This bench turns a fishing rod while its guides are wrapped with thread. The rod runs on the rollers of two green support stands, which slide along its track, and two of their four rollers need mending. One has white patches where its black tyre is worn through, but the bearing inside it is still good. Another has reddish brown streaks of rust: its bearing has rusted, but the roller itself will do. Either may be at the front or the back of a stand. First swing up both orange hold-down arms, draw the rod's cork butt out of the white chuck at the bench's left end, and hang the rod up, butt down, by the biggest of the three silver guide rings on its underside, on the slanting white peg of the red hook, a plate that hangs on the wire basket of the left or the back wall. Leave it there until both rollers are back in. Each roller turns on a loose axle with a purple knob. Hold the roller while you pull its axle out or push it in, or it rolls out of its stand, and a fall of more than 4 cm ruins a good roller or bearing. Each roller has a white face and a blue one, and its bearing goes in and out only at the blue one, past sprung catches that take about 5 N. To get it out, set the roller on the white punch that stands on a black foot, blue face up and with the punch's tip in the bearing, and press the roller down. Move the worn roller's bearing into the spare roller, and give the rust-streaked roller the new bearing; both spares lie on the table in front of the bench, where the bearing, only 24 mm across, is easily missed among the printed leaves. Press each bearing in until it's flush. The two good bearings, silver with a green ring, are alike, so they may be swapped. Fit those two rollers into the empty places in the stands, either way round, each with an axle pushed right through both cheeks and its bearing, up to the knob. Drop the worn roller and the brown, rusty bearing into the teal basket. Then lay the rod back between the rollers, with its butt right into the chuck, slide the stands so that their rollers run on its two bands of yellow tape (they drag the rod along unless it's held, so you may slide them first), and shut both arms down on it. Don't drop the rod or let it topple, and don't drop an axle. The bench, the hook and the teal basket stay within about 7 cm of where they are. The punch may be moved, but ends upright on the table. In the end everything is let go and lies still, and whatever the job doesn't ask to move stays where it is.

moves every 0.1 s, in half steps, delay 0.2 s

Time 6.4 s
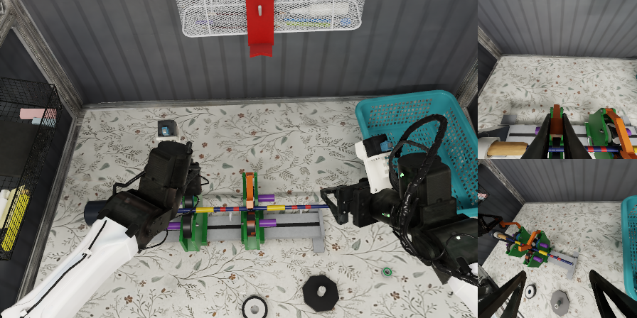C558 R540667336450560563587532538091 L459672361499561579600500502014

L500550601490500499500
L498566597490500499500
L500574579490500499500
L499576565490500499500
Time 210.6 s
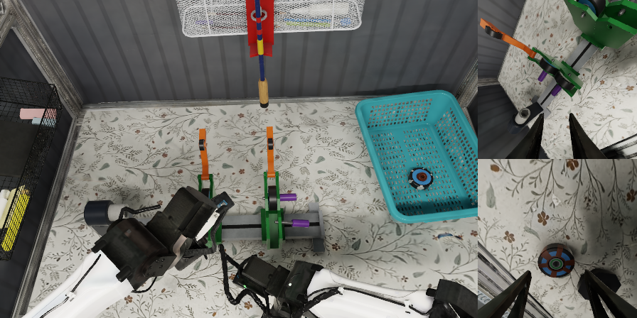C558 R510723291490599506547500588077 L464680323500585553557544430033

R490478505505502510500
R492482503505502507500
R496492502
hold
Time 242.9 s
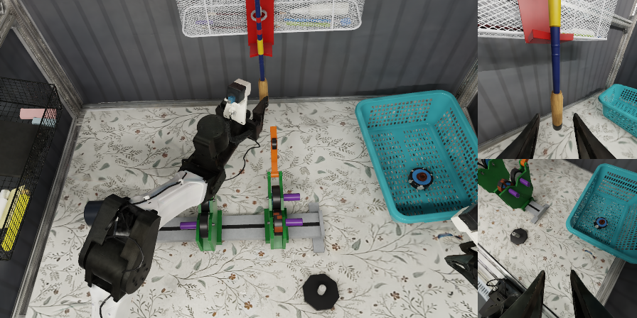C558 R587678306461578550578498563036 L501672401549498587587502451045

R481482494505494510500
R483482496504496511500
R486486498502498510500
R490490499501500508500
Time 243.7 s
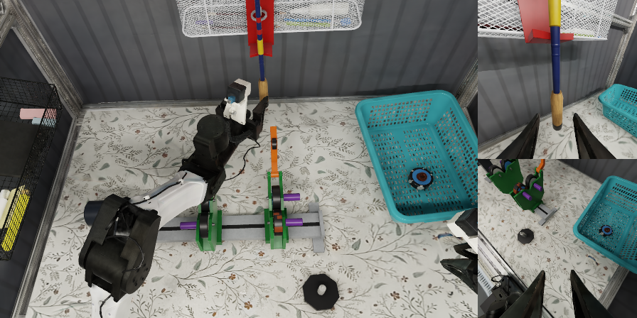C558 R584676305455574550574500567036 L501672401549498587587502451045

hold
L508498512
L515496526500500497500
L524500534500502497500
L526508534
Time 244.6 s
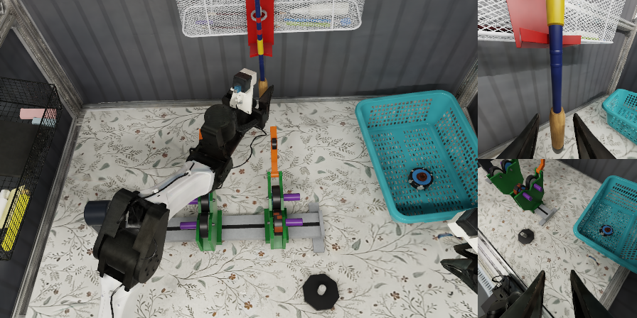C558 R584676305455574550574500567036 L505671410549494587587502451045

L503508497
L501506496
L501506496
L501504496
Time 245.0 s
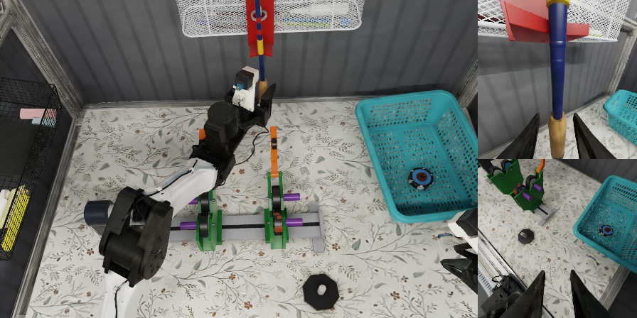C558 R584676305455574550574500567036 L506672411549495587587500451045

L501506496497500500460
L501504496497500500460
L501504496497500500475
L501504496499500502479
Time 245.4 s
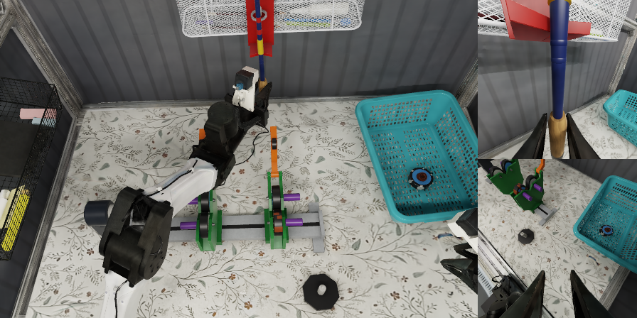C558 R584676305455574550574500567036 L506672411549495587587500451021

L501504496499500502479
L500504497499500502479
L500504497
L500504497
L500504497
L501504498
L501504498
L501504498
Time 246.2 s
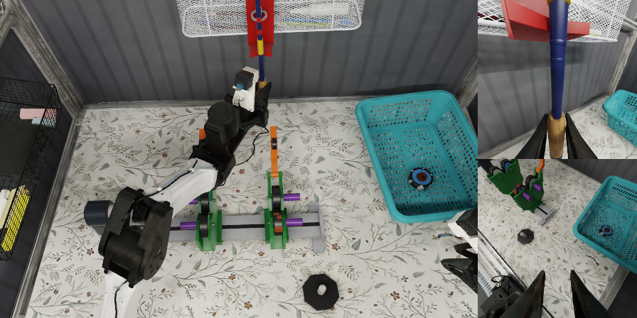C558 R585676305456575550574500567036 L506672410549496587587500451022

L501504498
L501504498
L502504501
hold
L502504501
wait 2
L501494496
L501486490
L499474486
L500466484
L502446486
L503426487505502497490
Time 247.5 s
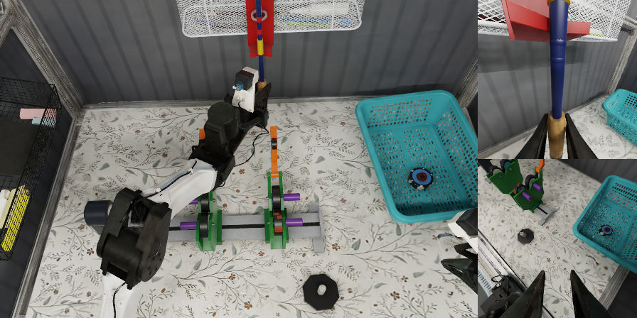C558 R585676305456575550574500567036 L505671409548498588588499452022

L502414486508502497490
L499402486510502495490
L496400483511500494490
L494400479511500494490
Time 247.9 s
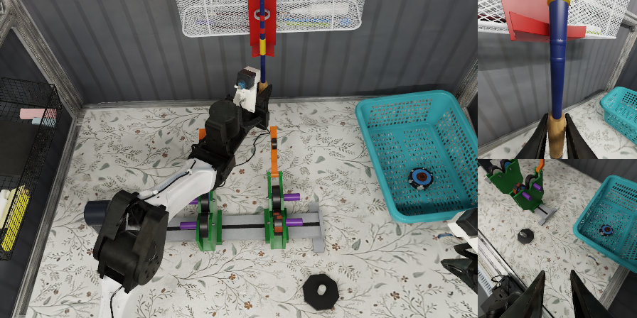C558 R585676305456575550574500567036 L506671408549503587587499451022

L491390476515500492490
L488380477516500490490
L489390482519500490490
L488400489519498490490
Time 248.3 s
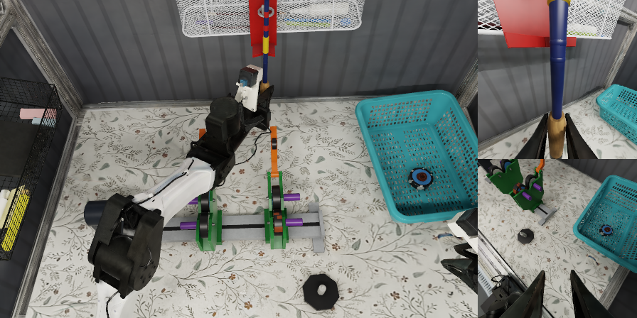C558 R585676305456575550574500567036 L507667405549506587587499451022

L490414494519498490490
L491422495516498490490
L491420495518498489490
L491420495519498490490
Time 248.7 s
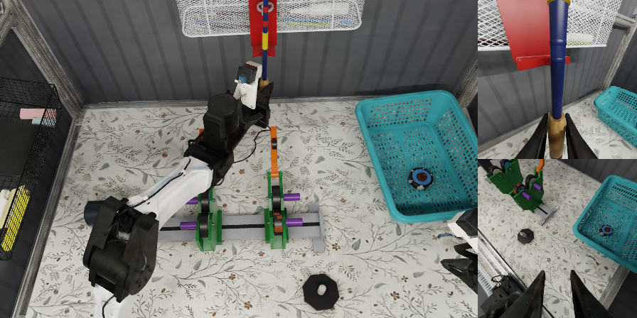C558 R585676305456575550574500567036 L507665404549506587587499450022

L491422495519498490490
L493430496516498490490
L496446499514500493490
L497470503508500497490
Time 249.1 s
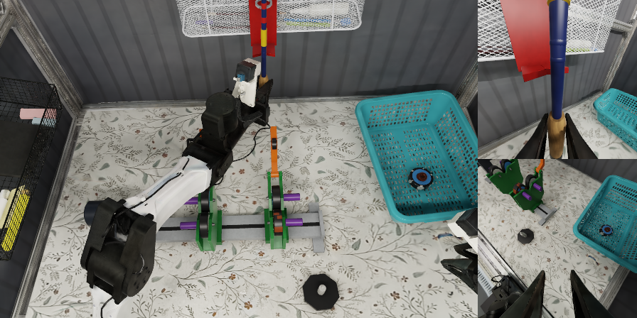C558 R585676305456575550574500567036 L506658403549500587587499451022

L499488504
L499502504
L499508504
L500510503
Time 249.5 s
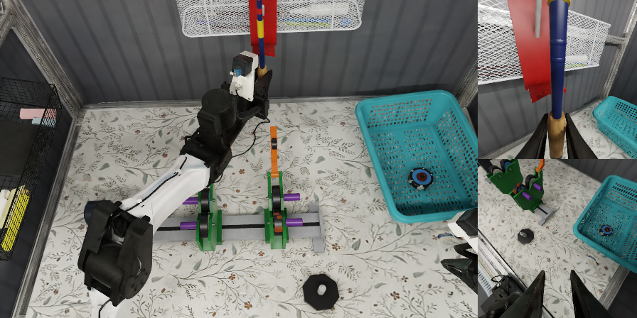C558 R585676305456575550574500567036 L506654403549496587587500451022

L502508501
L502510501
L500510503
L500510503
L502508501
L502510501
L502510501
L502506489
L501504474
L500500455
L498494435
L500474421
L497458415505500497490
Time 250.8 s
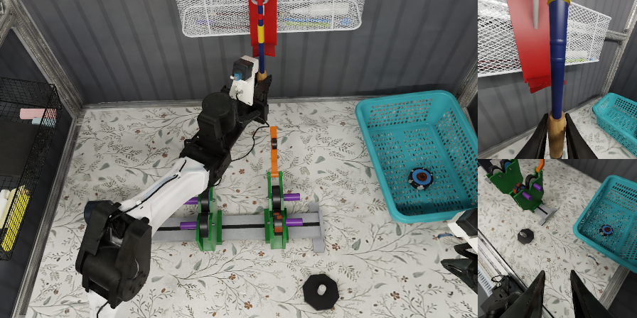C558 R585676305456575550574500567036 L506658398550501587587500450022

L495446432508500509490
L494444449508502521490
L484464470505502536490
L477490480498502548490
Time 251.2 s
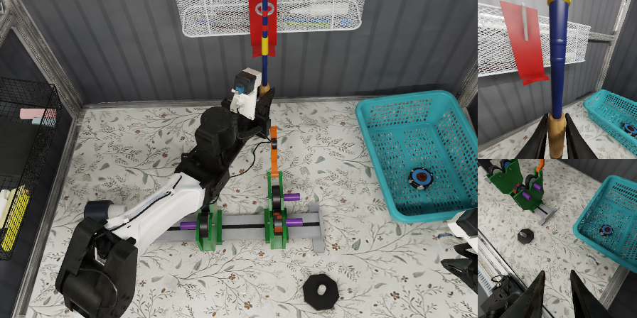C558 R585676305456575550574500567036 L506650388551499586586506449022

L470506482493506560490
L466514475489508567490
L448522465485514575490
L437528456483518581490
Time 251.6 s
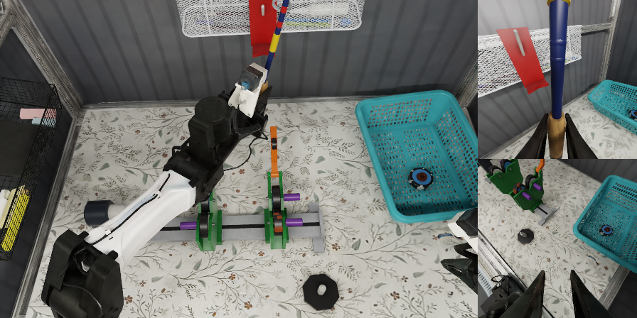C558 R585676305456575550574500567036 L504648386551511585582525448022

L425538443477524584490
L418548433473526583490
L412558421467528577490
L412564415465530570490
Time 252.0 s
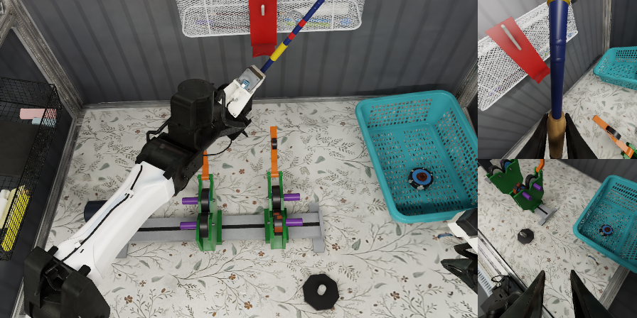C558 R585676305456575550574500567036 L493649382547535581564550441021

L411566407463532563490
L410564403460532558490
L408562393457534553490
L407556387454534547490
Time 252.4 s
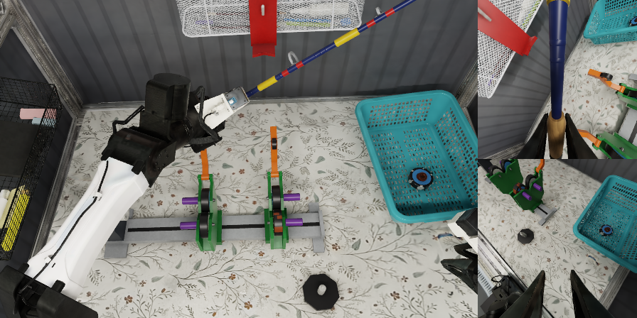C558 R585676305456575550574500567036 L478655372540561569538557427022

L407560379449532540490
L408560374446532535490
L410576369438528528490
L412590367429524523490
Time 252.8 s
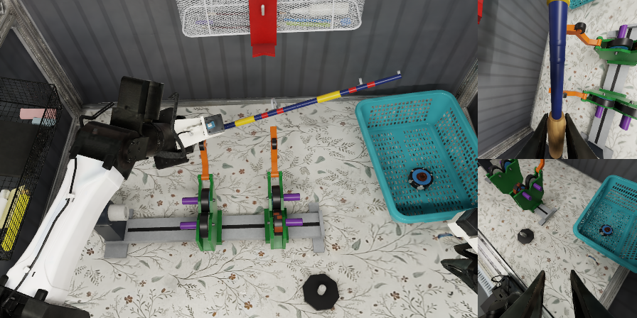C558 R585676305456575550574500567036 L461663359530582548514546412022

L423598382429516518490
L433604394429508512490
L465610416436506513490
L487612433440506514490
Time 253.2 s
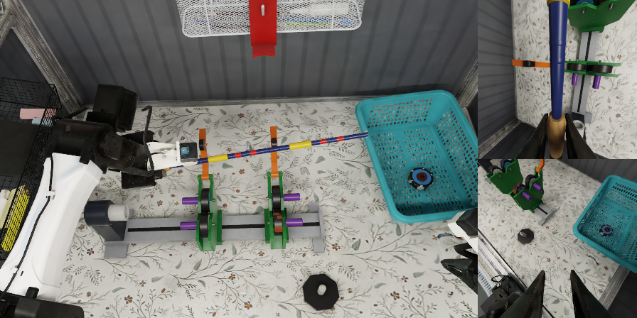C558 R585676305456575550574500567036 L448671348523593528506528404022

L501608448446506519490
L503602454451504523490
L498590456458504524490
L494578458461500524490
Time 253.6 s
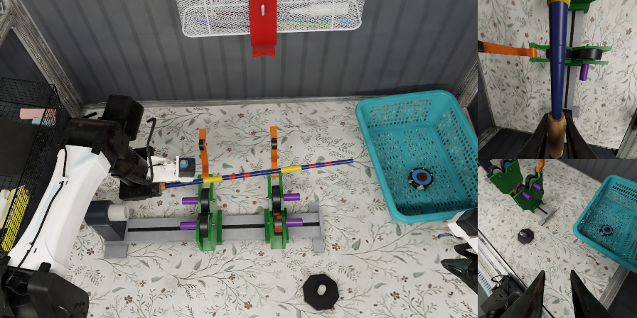C558 R585676305456575550574500567036 L447685345514599509501509400022

L490556460469498518490
L490540460474496512490
L491528458475496507490
L494524458476496506490
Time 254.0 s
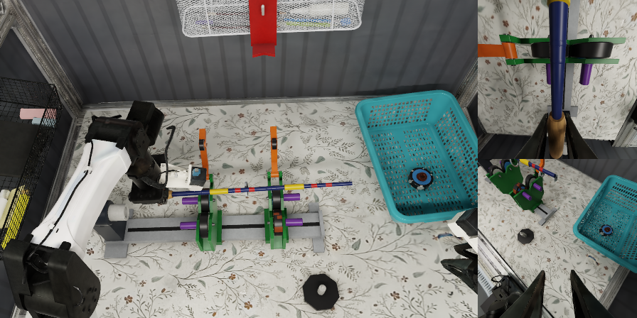C558 R585676305456575550574500567036 L447691345508600504500504400022

L494524458476496506490
L494524458476496503490
L496524462478496504490
L498518469482498503490
